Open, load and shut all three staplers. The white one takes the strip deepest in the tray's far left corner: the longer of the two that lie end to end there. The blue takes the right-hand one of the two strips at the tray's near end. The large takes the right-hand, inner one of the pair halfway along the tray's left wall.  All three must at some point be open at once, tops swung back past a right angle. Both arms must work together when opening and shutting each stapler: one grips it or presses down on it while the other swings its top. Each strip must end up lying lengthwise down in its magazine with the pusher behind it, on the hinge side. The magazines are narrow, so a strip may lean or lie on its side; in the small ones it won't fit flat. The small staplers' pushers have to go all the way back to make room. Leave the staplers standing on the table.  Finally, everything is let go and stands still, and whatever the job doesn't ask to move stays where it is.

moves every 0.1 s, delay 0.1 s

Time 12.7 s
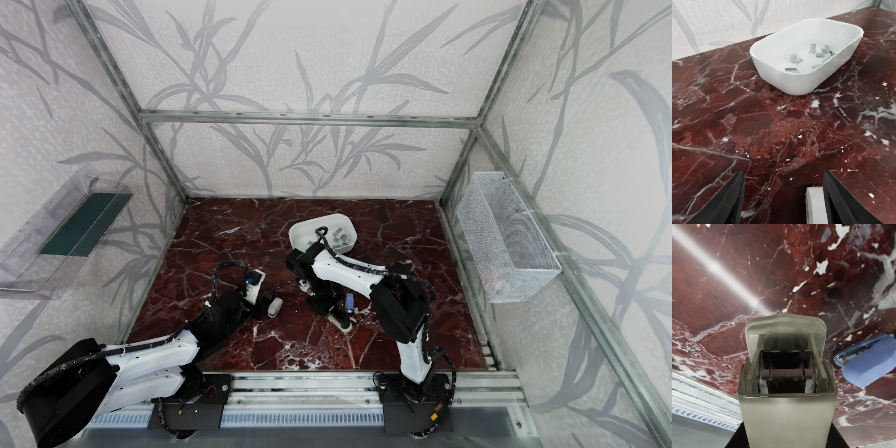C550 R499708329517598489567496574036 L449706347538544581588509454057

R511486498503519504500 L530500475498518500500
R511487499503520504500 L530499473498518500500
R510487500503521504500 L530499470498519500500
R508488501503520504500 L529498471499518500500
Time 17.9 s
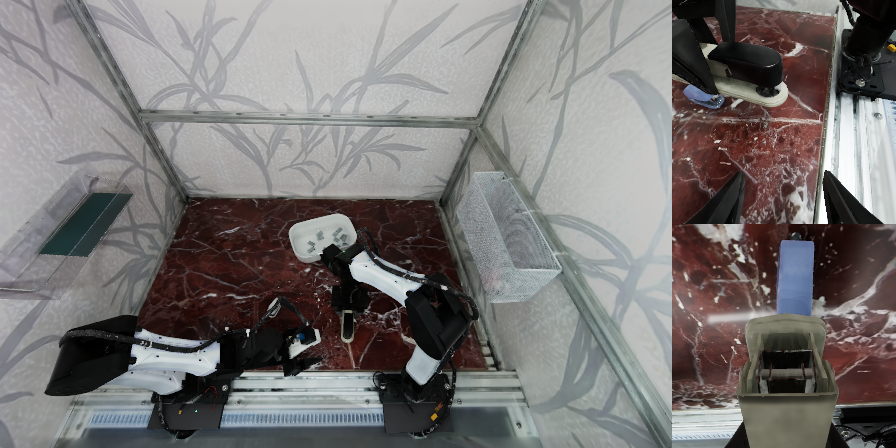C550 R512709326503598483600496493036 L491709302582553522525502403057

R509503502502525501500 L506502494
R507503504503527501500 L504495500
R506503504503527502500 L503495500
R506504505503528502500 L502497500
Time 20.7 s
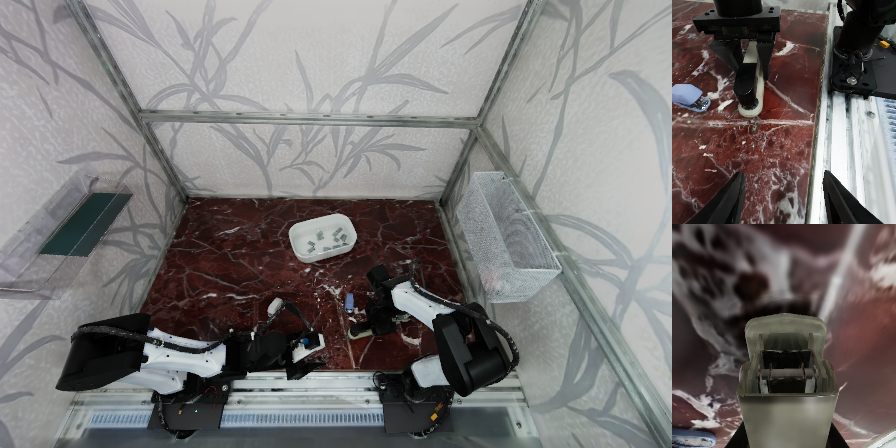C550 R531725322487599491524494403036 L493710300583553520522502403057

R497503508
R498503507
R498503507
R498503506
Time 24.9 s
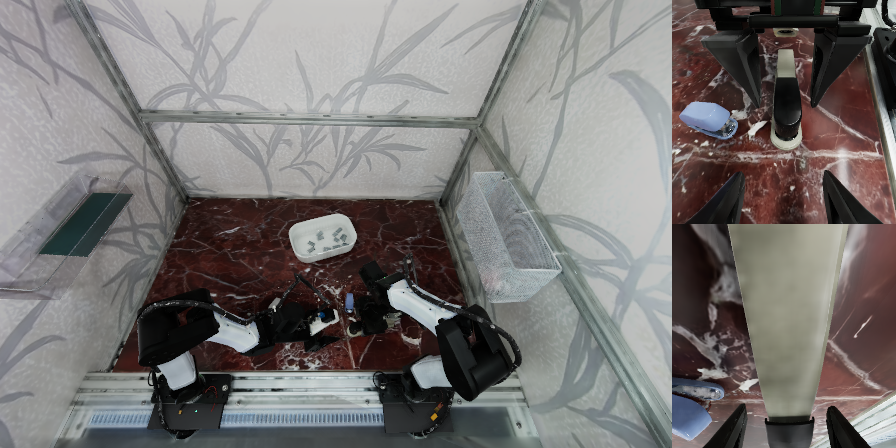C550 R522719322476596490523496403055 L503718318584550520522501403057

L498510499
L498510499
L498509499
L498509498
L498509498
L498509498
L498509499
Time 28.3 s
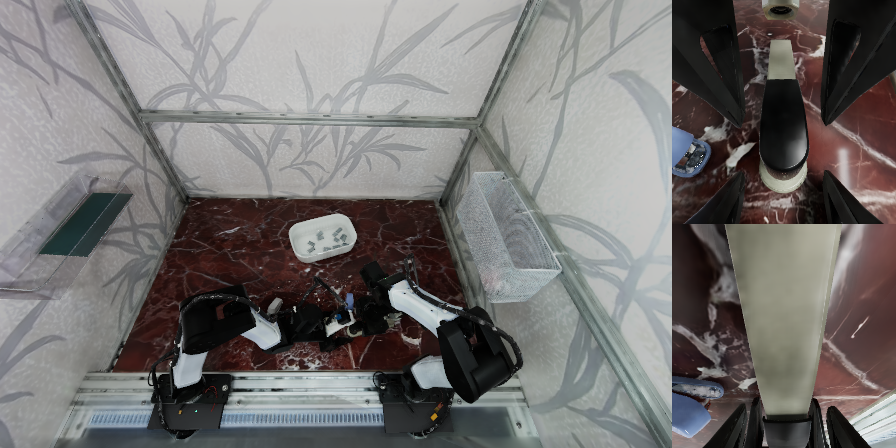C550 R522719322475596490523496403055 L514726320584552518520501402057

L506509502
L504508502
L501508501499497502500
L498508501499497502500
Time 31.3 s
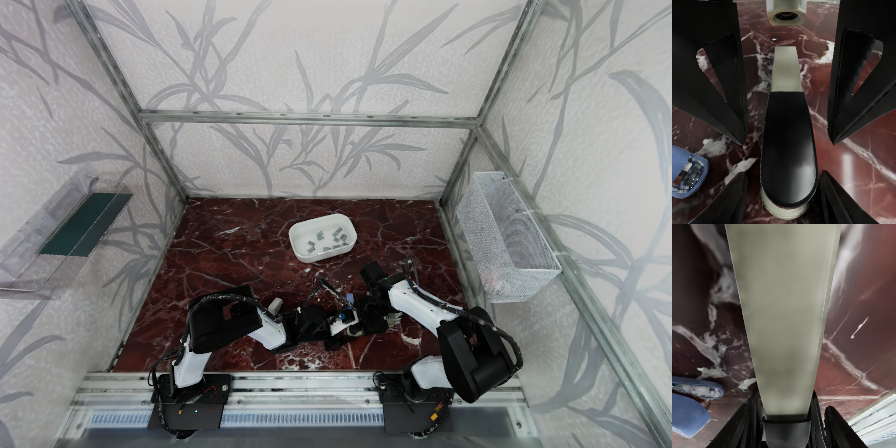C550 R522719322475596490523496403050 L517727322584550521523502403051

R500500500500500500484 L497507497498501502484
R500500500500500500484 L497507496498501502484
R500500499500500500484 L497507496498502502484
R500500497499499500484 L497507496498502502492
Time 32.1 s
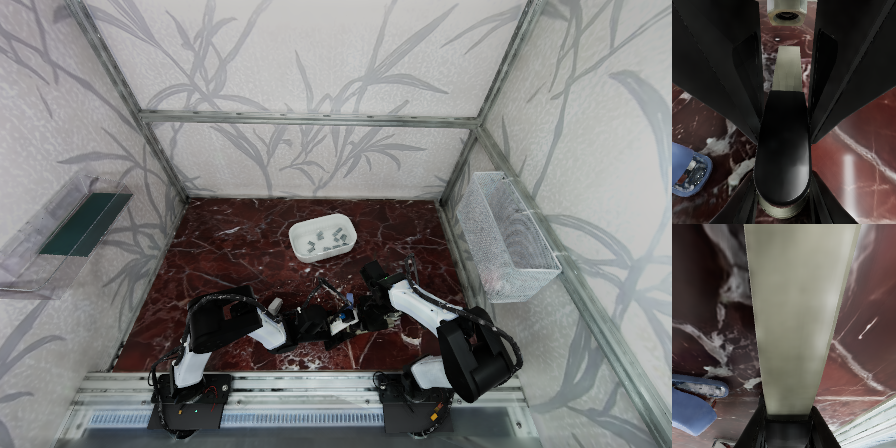C550 R522719323475596492523498403028 L517727322584550522524502403037

R501501496 L497506496
R501501496 L497507495498502502490
R501501496 L497506495498502502490
R501501496 L497507495498502502490
R501500496 L497507495498502502490
R501501496 L497506495498502502490
R501501496 L497507495498502502490
R500501496 L497507495498502502490
R501501496 L497507495498502502490
R501501496 L497507495498502502490
R501501496 L497506495498502502490
R501501496 L498506495498502502490
R501501496 L497507495498502502490
R501501496 L497507495498502502490
R501501496 L497506495498502502490
R500500496 L497507495498502502490
R503488499499502499490 L497507495498502502490
R505475502499504499490 L497507495498502502490
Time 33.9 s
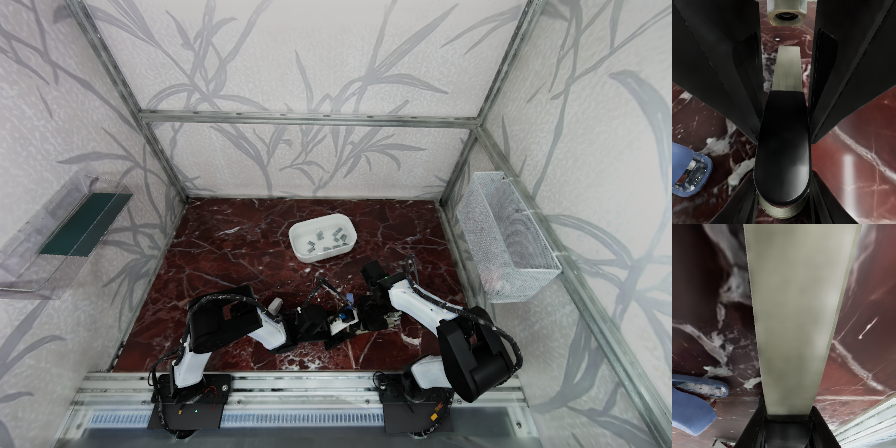C550 R522719323474596491523497403028 L517727322584550521524502403037

R510465503499504499490 L497507495499502502490
R513459505501503499490 L496507497500501503490
R517459506504503494490 L495510497501501504490
R520460507505503488490 L494512498501501505490
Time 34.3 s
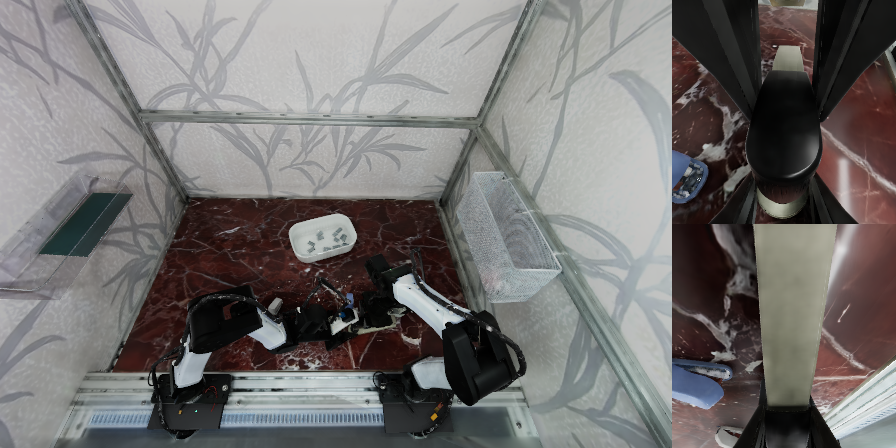C550 R524712323474596488523494403028 L518725321585548520523499403037

R525463508506503483490 L493513498501501506490
R530465509508503480490 L492515498500501506490
R534468510509503478490 L491516497500501507490
R539470511510503476490 L490517497500501507490
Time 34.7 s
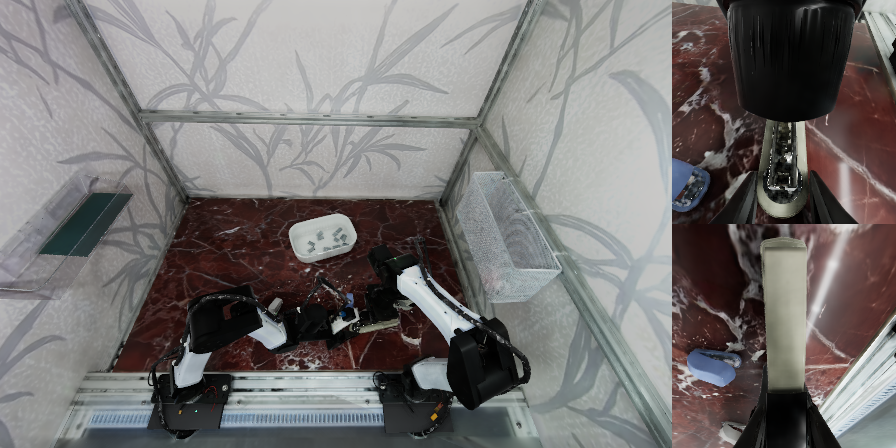C550 R528702323483598488522492403028 L519724322586546520523500403037

R544474513511503474490 L490518496500501508490
R549476514511502472490 L490518496499501507490
R554479515512502470490 L490518496499501507490
R560480516513502468490 L489518496499500507490
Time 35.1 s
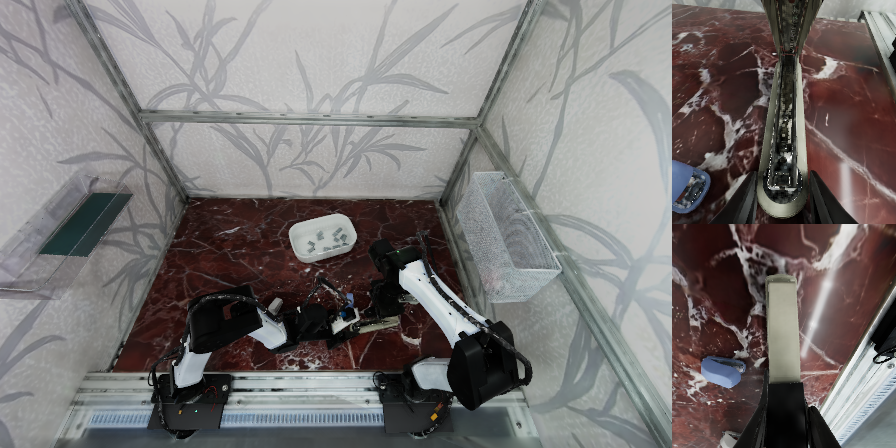C550 R533697324494599489522491403028 L519724322586546520522500403037

R567482518513502465490 L489518495499500507490
R574483520514503462490 L489518496499500507490
R569484520514504464490 L489516497499500507490
R574486521516505461490 L489513498499500506490
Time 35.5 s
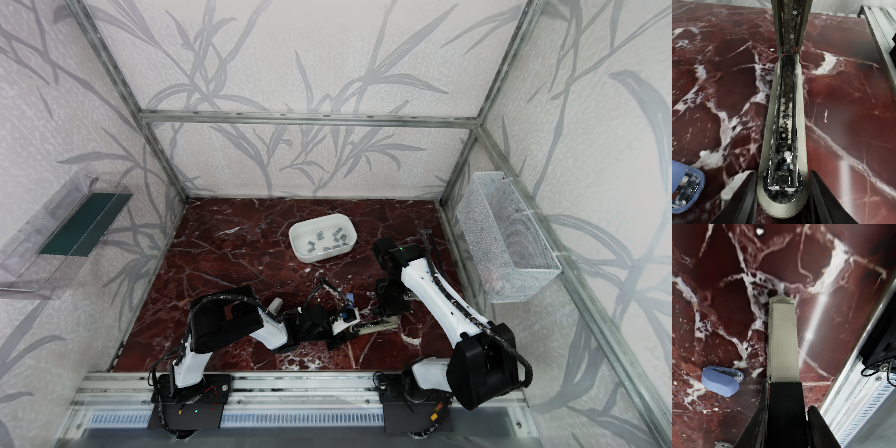C550 R538696324501599489526490404028 L519725321586548519522500402037

R569486521516506462490 L489511497500500505490
R577487522517507458490 L490510498500500504490
R574488522517507459490 L490510498500500504490
R573488522517507460490 L490510498500500504490
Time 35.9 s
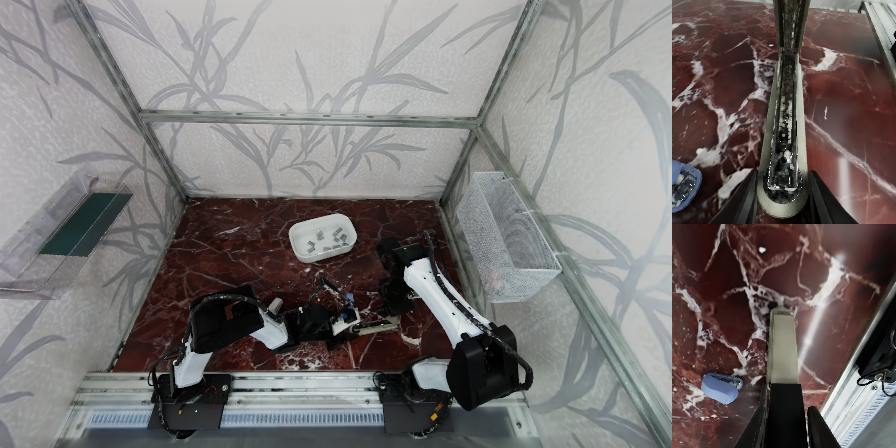C550 R542695325506599491527490404028 L519726321585549519521500402037

R564487520516508464490 L491507498501499503490
R561491519514509468490 L491507499501499503490
R560496519513509471490 L491507499501499503490
R561498519512509472490 L490507499501500503490
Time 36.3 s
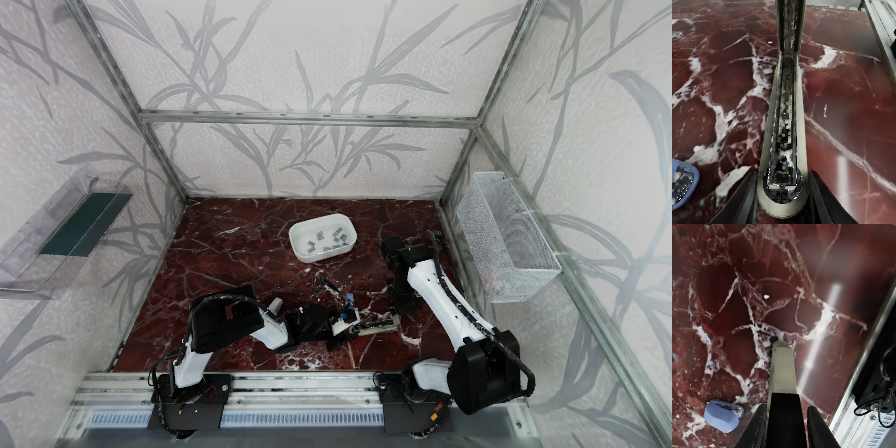C550 R549695326518598496527491404028 L519727321585550518521499402037

R553500517511508474490 L491507499501500503490
R546502516510507477490 L491507498501500503490
R541504516509506480490 L491507499501500503490
R536505515508506483490 L491507499501500503490
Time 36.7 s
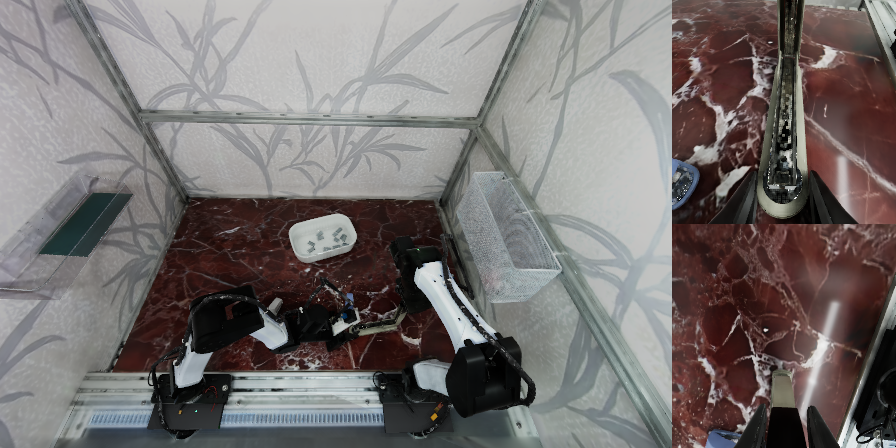C550 R559695328529596499523492403027 L519727321585550518521499402037

R532506514508505485490 L491507499501500503490
R528506513507505486490 L491507499501500503490
R526507512507504488490 L491507498501500503490
R523507511506504489490 L491507499501500503490
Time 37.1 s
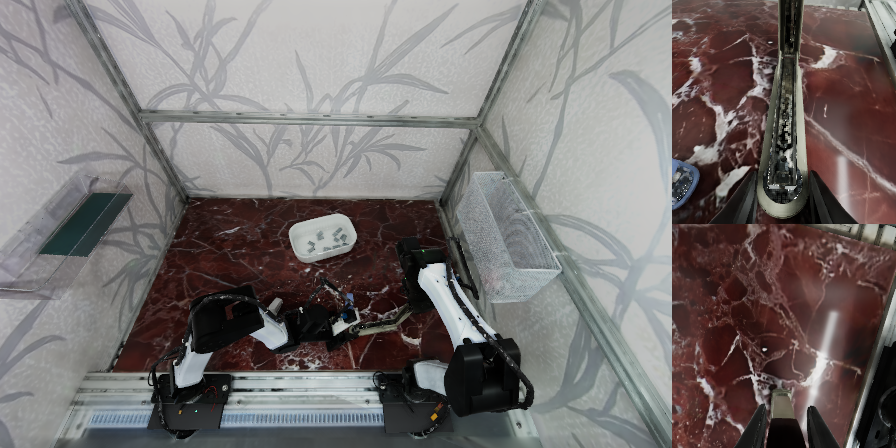C550 R564696329534594499522491403027 L519727321585550518521499402037

R520505511506504490490 L492507499501500504490
R516504510506504491490 L492507499501500504490
R514503510506503491490 L492507499501500504490
R514503510506504491490 L492507499501500504490
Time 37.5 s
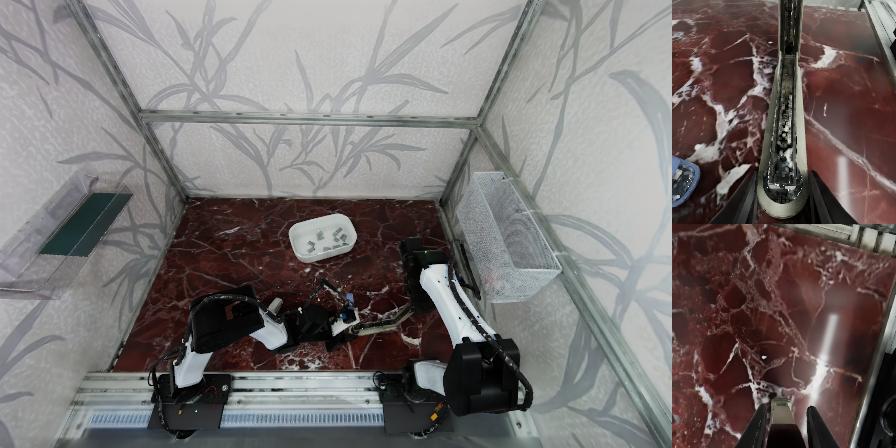C550 R566697329535594499521491403027 L518727321585549518522499402037

R514502510506504491490 L492507499501500504490
R514502510506504491490 L492507499501500504490
R514502510506504491490 L492507499501500504490
R514502510506504491490 L492507499501500504490
R514502510506504491526 L492507499501500504520
R514502510506504491526 L492507499501500504520
R512501510507503492517 L493507499500499504514
R509497510507503494500 L493507501499498503500
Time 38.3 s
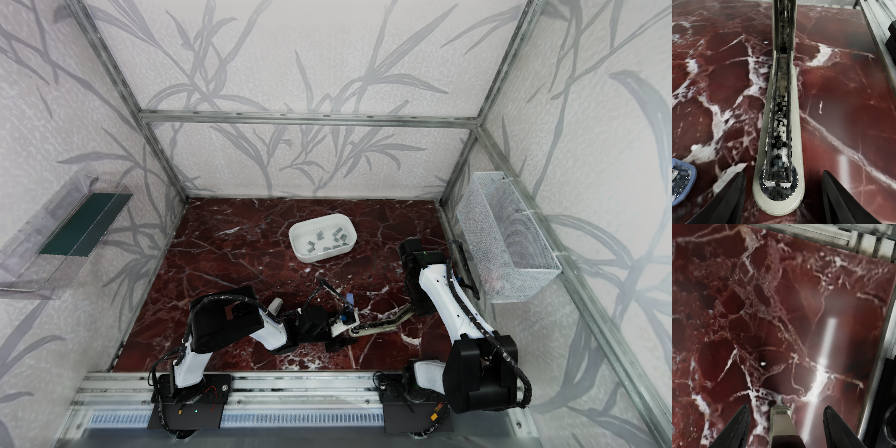C550 R568698330538592499520491403051 L518727320585549517519501402056

R506495508506502496500 L494507501498498503500
R504495506505502497500 L494506501498497503500
R506482505505502498500 L488496499498498505500
R508468505504502498500 L481485497497498507500
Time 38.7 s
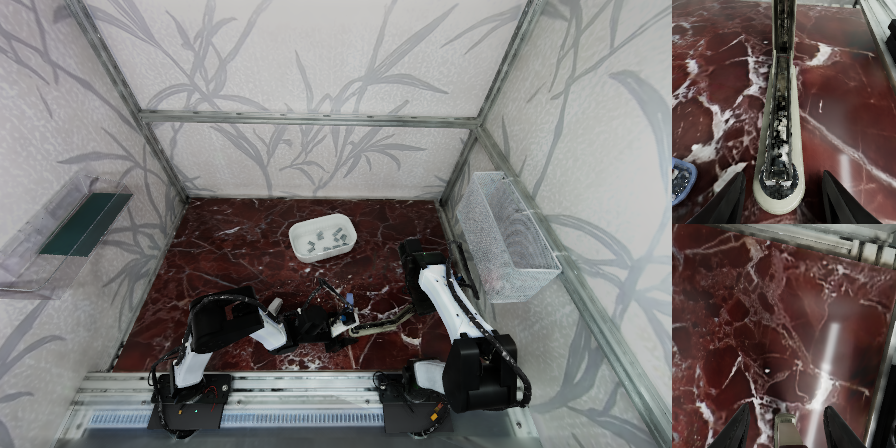C550 R569699331540591501520492402051 L518727320585549518519502402056

R504451511504497498500 L485475496496499513492
R499441516504492498500 L496466498495500517492
R487453519502484498500 L512458500496502518484
R478469520499479498500 L523452502497503517484
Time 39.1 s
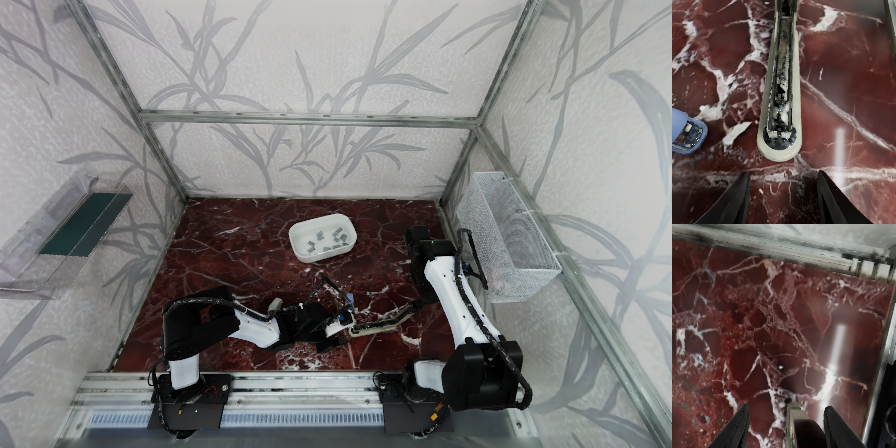C550 R569686335540591506521498402051 L511725319573567516521500402046

R480485513498483498500 L519461500498503511484
R477490517499482498500 L517469495497503514484
R474491521501481499500 L519472494497504517488
R467492528503477500500 L524481497499503511495
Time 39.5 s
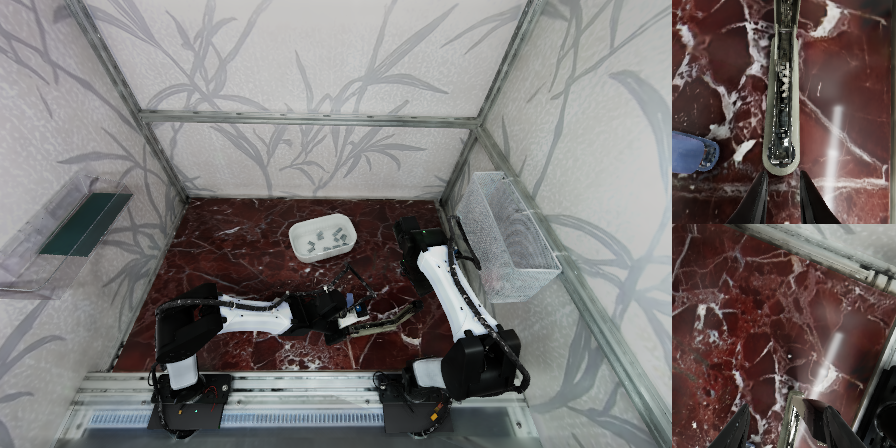C550 R563682339540591510539493408051 L515718319558580511519500402022

R465494531504475501500 L520497498500502505500
R465495532505475501492 L506508497
R463495533505474502492 L507503499
R462495534505474503492 L513489501502501494500
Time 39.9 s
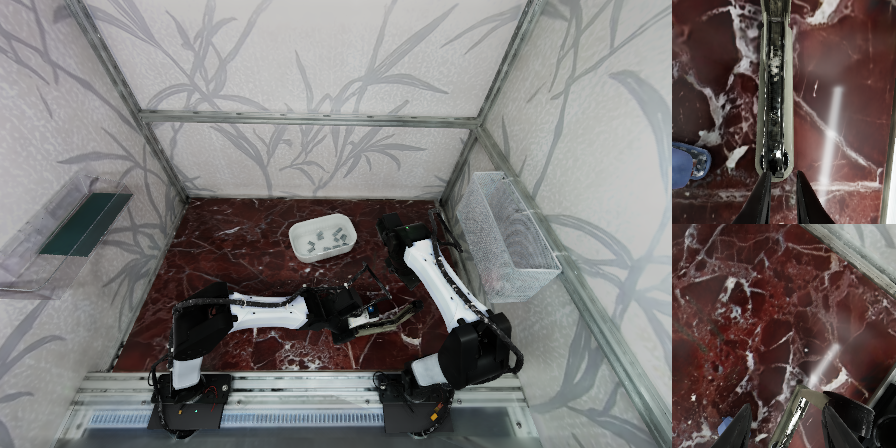C550 R555683345538591515557490418049 L517719318548587509517500402019

R461495534505473504500 L517483502503501491500
R461495534505473504500 L518483502503501491500
R460495533505472505500 L518483502502501491500
R458494534505472505500 L518482502502501491500
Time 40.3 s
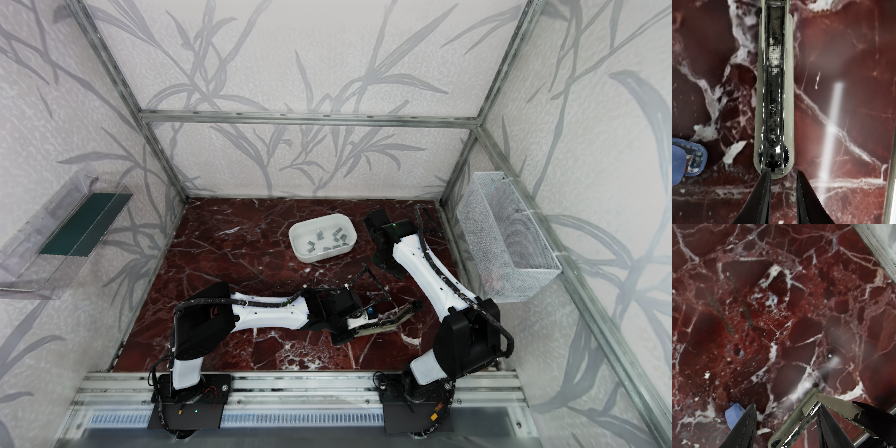C550 R547685352533591523575489435041 L516720318546588508517500402019

R458494534505472505500 L518482502502501491500
R457493534506472505500 L518482502502501491500
R456493534506472505500 L518482502502501491500
R456492534506471506500 L518482502502501491500
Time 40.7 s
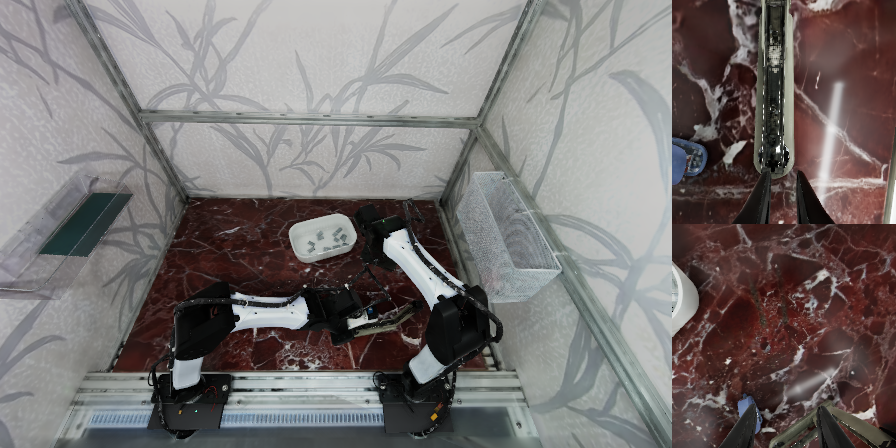C550 R537687360524592530591489459041 L516720318546588508517500402019

R455492535506471506500 L518482502502501491500
R454492535506471506500 L517483502502501491500
R452491535506471506500 L515484501502501493500
R451491535505471506500 L511487500501501494500
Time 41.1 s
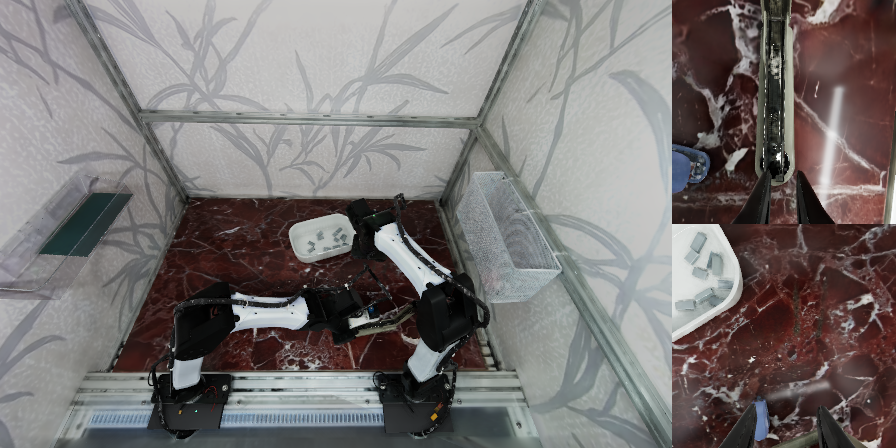C550 R528689368514593533598491483041 L518719319549587509517501402019

R450491535505471506500 L509488500501501496500
R449492535505471506500 L508489501501501496500
R450492533505472506500 L507489501501501496500
R459490525506478506500 L507489501500501496500
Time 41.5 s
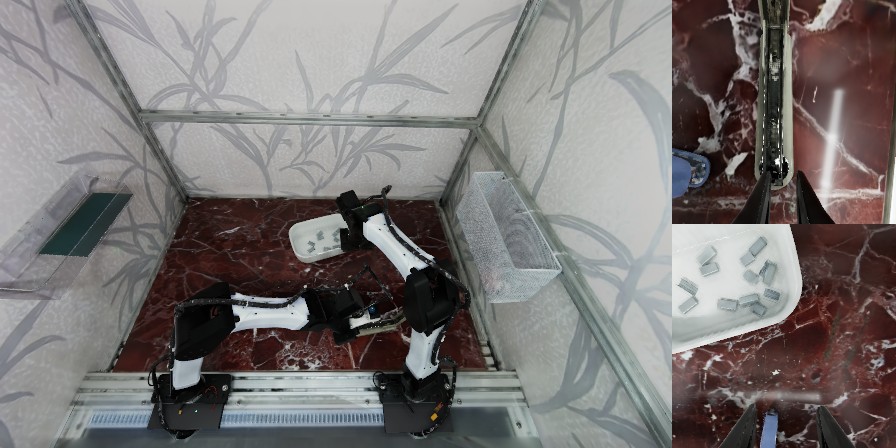C550 R517691378504594534599492509041 L518719318550586509517501401019

R463489522506480506500 L507489500500501496500
R466488519506483506500 L507490500500501496500
R466488521506484506500 L507490501501500497500
R468490518505486505500 L507490501501500497500
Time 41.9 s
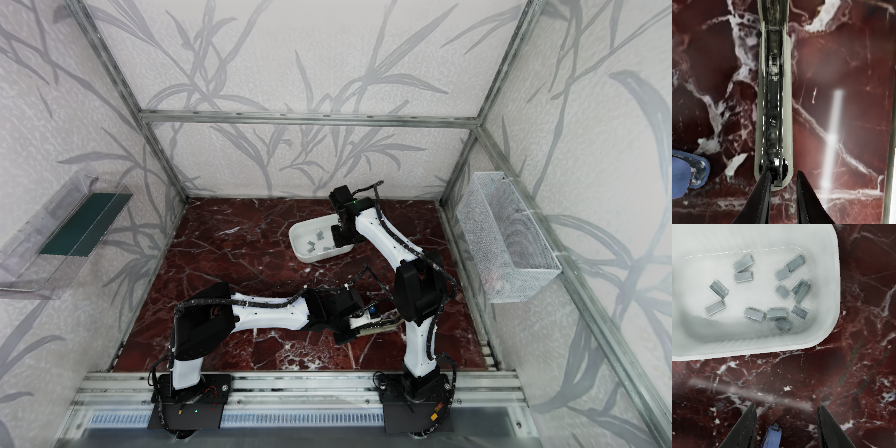C550 R510692383497594534597494525041 L518719318550586509517501401019

R473490514504488505500 L506490501500500497500
R476491511504490505500 L506490501501500497500
R478491509504492505500 L506490501501500497500
R479492509504493505500 L506490501501500497500
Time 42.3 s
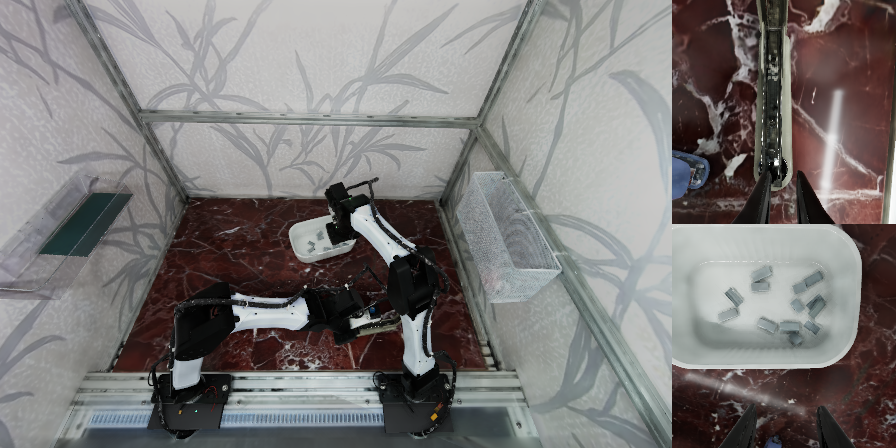C550 R507693387494594534594494533041 L519719318550586509517501401019

R478493510504493505500 L506490501501500497500
R478493510504493505500 L506490501500500497500
R478491509504494506500 L506490502500500497500
R480489508505495506500 L505491502
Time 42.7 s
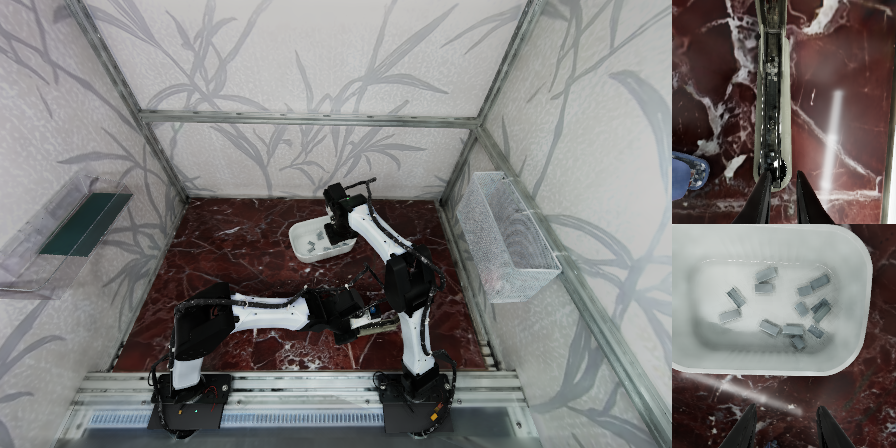C550 R505695388493594533593494537041 L519718318551586509517501401019

R482488507505496506500 L503493501
R483487507505496506500 L503494500
R483487507505496506500 L502494501
R483487507505497506500 L502494501
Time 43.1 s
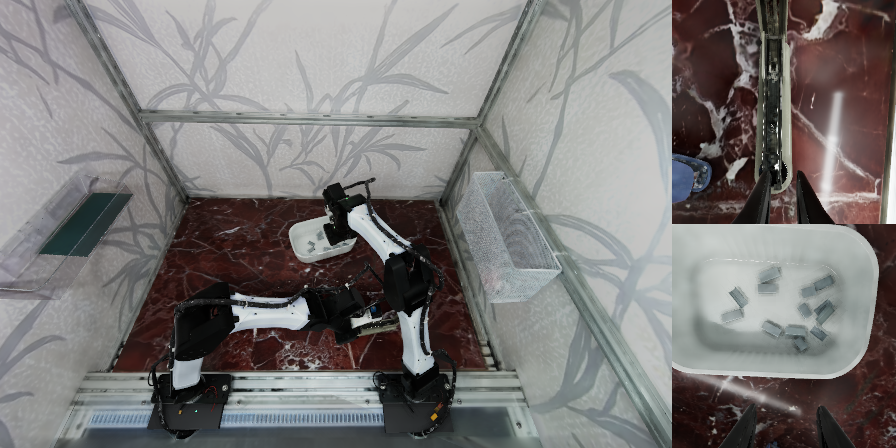C550 R505695388493594533592494538041 L520718318551585510517501401019

R484487507505497506500 L502494501
R484487507505497505500 L502494501
R484487507505497505500 L502494501
R484487507505497505500 L502494500
R484487507505497506500 L502495500
R484487507505497506500 L501496500
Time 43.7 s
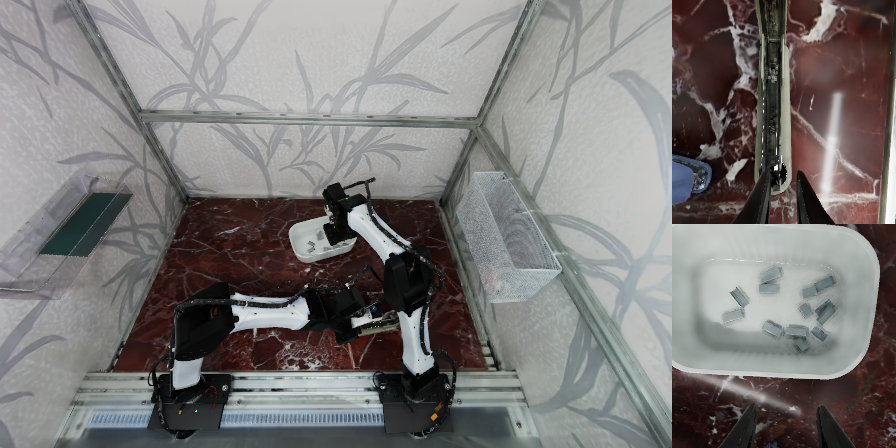C550 R504695388492594533592494539041 L520717318552585509516501401019

R486489506505498505500 L501496501
R488490506504498504500 L501496501
R488490506504498504500 L501496500
R489490506504498504500 L500497500
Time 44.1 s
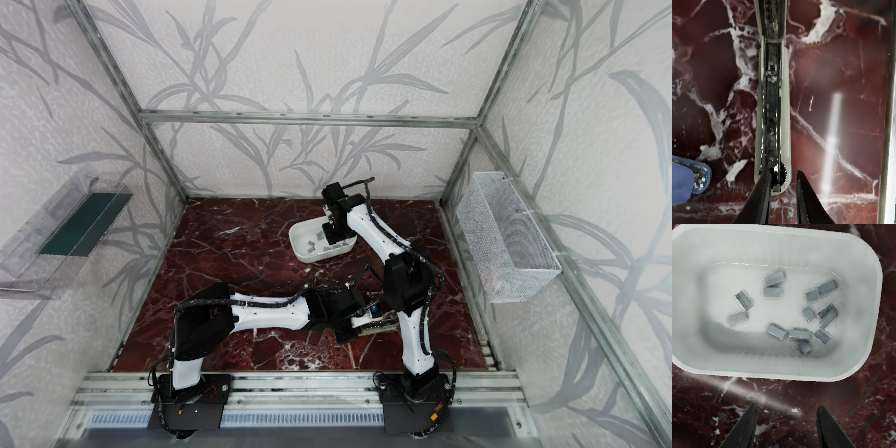C550 R503695388491594534592495539041 L520717318552585509516501401019

R489491506504498504500 L500497500
R489491505504498504500 L500497500
R489491505504499504500 L500497500
R489491505504499504500 L500497501
R490491505504499504500 L500497501
R490491505504499504500 L500497500
R490492505504499504500 L500497500
R490492505504499504500 L500497500
R490491505504499504500 L500497500
R491492505503499504500 L500497500
R491492505503499504500 L500497500
R491492505503499504500 L501501500
R491491505503499504500 L501505500
R491492505503499504500 L502509500
R491492505503499503500 L502513500
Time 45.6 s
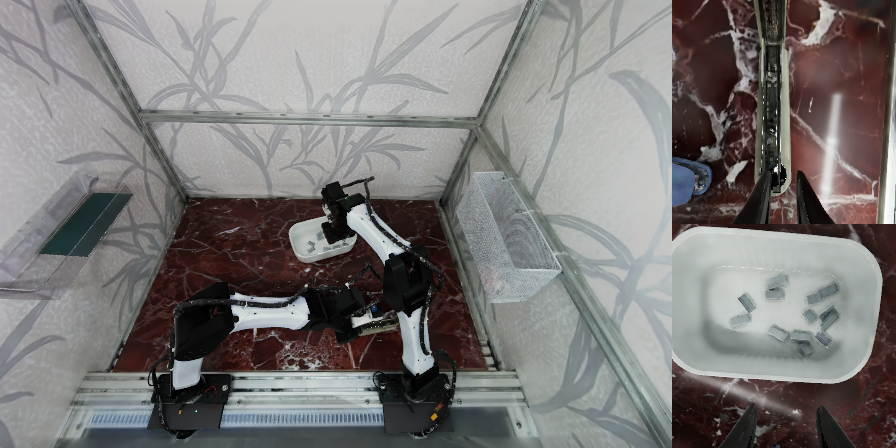C550 R503694389490593534592495540041 L521717318553584509516501401019

R492494504503499503500 L501517499
R492494504503499503500 L499522499
R493494503503499503500 L495529497
R493494503503499503500 L491535496499500504500
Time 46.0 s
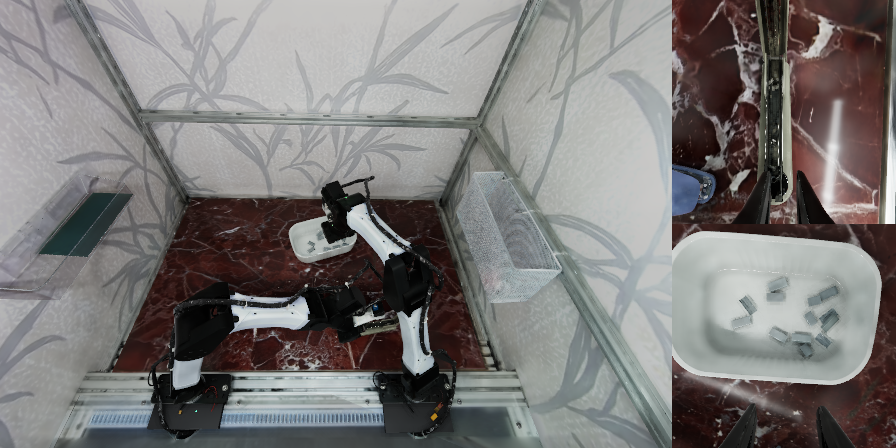C550 R502694389490593535592495540041 L523715319556582510516502401019

R493495503503499503500 L487541494498500505500
R493495503502499502500 L485543494498500506500
R493495502502499502500 L485542494498500505500
R494495502502499502500 L486540494499500504500
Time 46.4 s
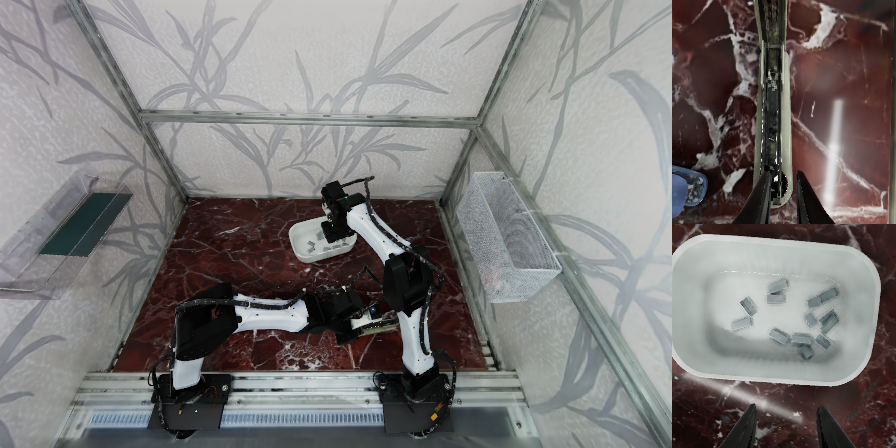C550 R502693389489593535592495540041 L521720319556582510516501401019

R494495502502499502500 L488535495499500504500
R494495502502499502500 L490531496499500505500
R494495502502499502500 L497527497498500505500
R494495502502499502500 L503526498498500506500
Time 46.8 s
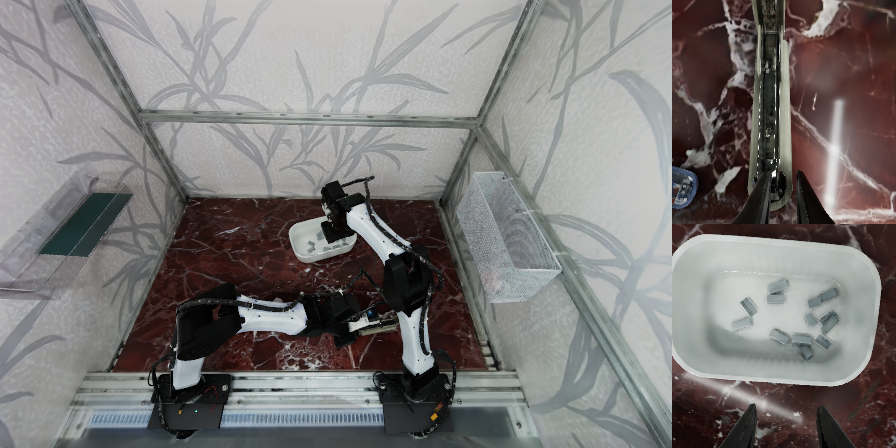C550 R502693389489593535592495540041 L520723318557582511516502401019

R494495502502499502500 L508525499498500505500
R495495502 L511524499498500506500
R497496503 L509525499498500507500
R499496503 L508525498498500507500
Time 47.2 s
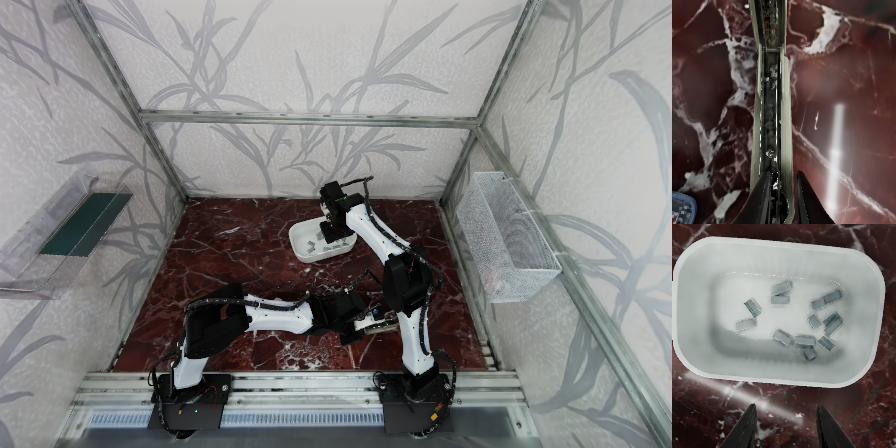C550 R501693389488593536591496541041 L525722319558580511516502401019

R500497502 L508525498498499508500
R500498501 L508525498498499508500
R501498501 L509526499498499508500
R501498501 L508526499498499508500
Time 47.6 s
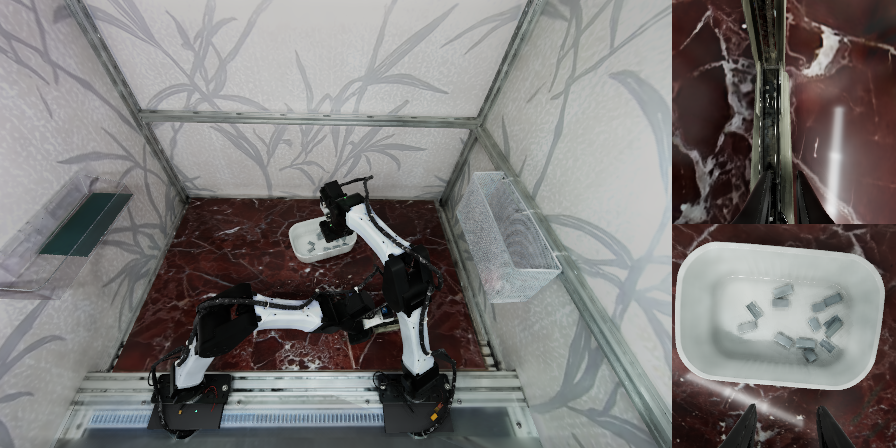C550 R500693390488592536591496541041 L532722320558581510515502401019

R501498501 L508504502498499508500
L509480503498498507500
L504468502499498506500
L497469499499498507500
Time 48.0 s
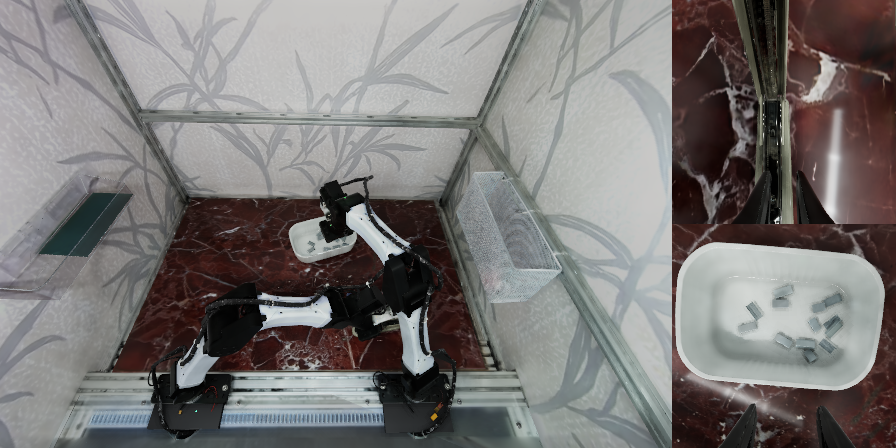C550 R500693390487592536591496541041 L538716322559580510515501401019

L476491496498499509505
L465501496498499509505
L462505498499499507500
L470510498499499506500
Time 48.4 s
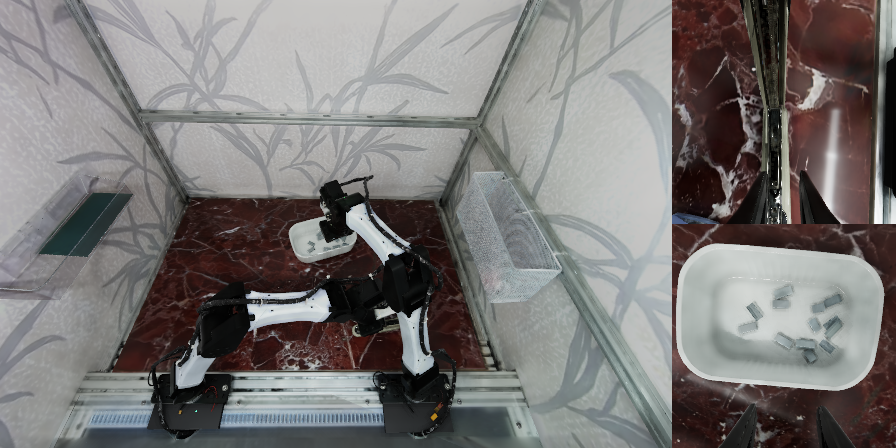C550 R500692390487592536591496541041 L536708321557582509515501401023

L474513501499499505500
L477514501499500504500
L477513500500500504500
L482508501
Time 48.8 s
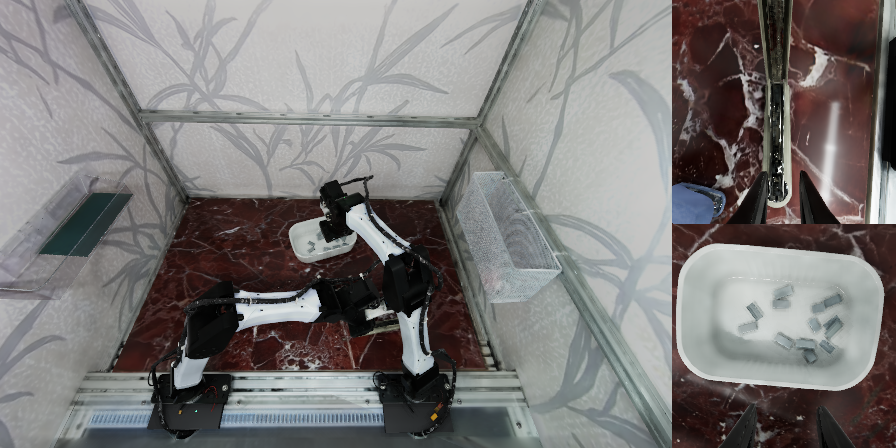C550 R500692390487592537591496541041 L529709320554584509516500401023

L486505501
L486506502
L485507502
L485509502
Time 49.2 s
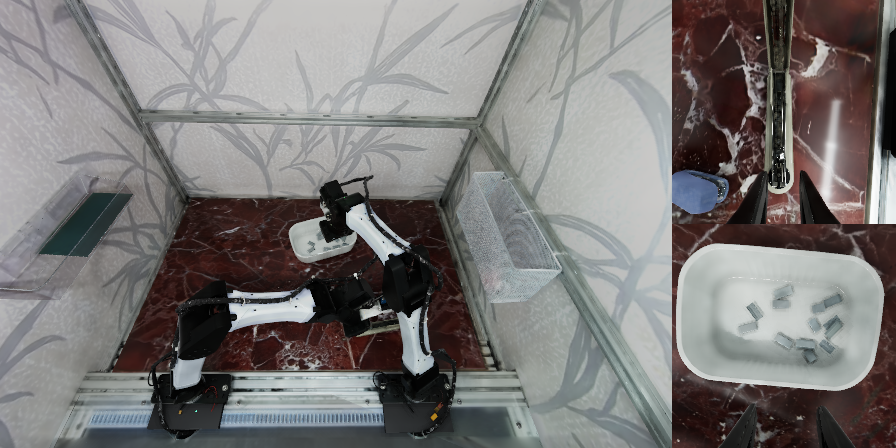C550 R500692390487592537591496541041 L525708321554584510516501401023

L488508501
L491508500
L493508500
L494509500
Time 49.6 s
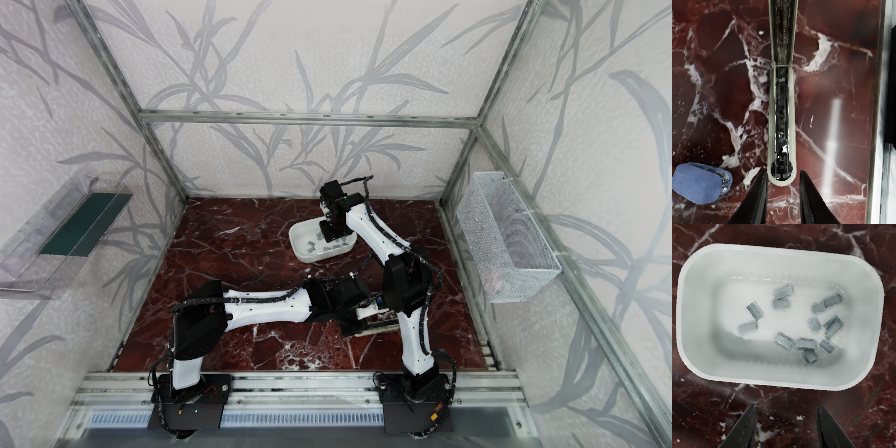C550 R500692390487592537591496541041 L524708321554584510516501401023

L493509500
L494508500
L496506501
L496506500
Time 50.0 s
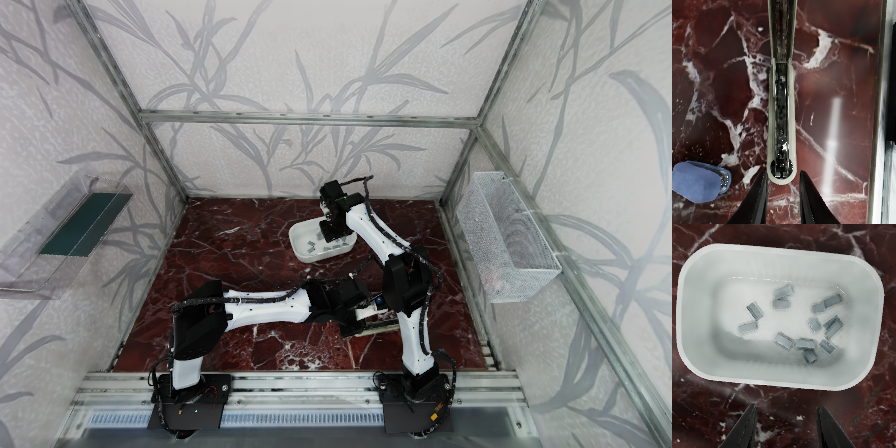C550 R500692390487592537591496541041 L523709321553584510516501401023

L496506500
L496505500
L496506500
L496506500
L496506500
L496506500
L496506500
L496505500
L497503501
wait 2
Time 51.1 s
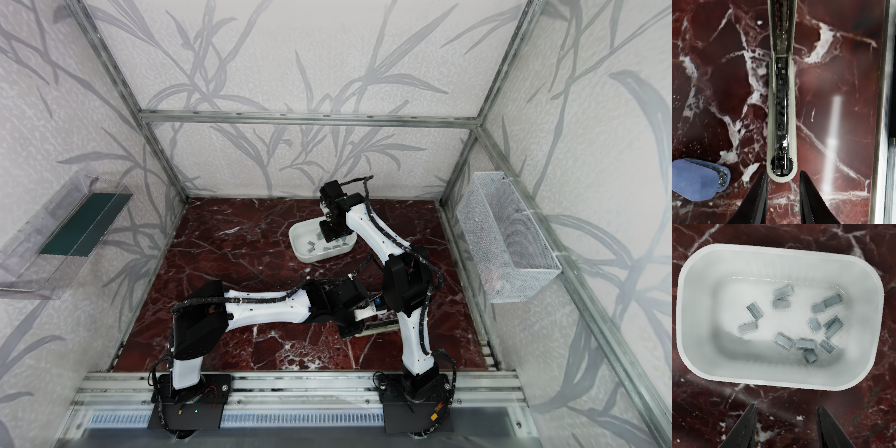C550 R500692390487592537591496541041 L522710321553585509516501401023

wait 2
L506503499500500500495
L513505497500501500495
L513505497
L517506498
L519509497
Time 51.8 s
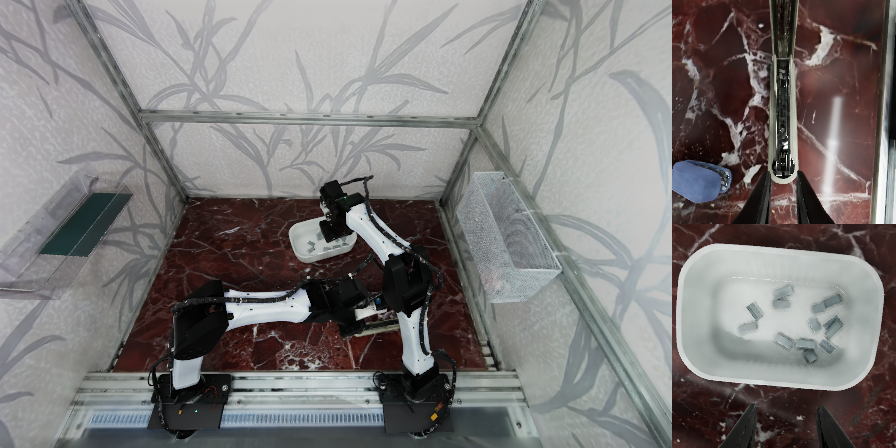C550 R500692390487592537591496541041 L523710321553584510516501401019

L520512496
L516513496
L512514498
L509515499
